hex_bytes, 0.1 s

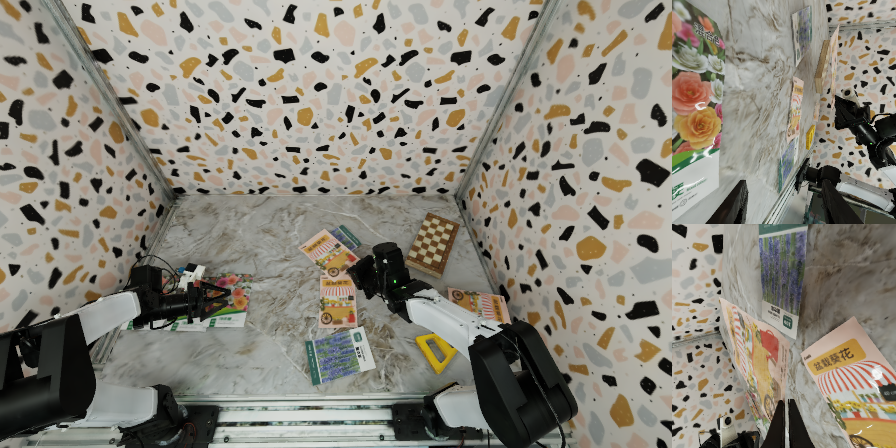R 52 690 401, -53 61 59, 41 79 -45, 4. L -289 701 322, 85 39 36, 37 -92 13, 51. Camera 797, 1 77 64, 100 -1 0

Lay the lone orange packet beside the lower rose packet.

7817AA8458177E17EAFFF8098448697AE86C7CC737
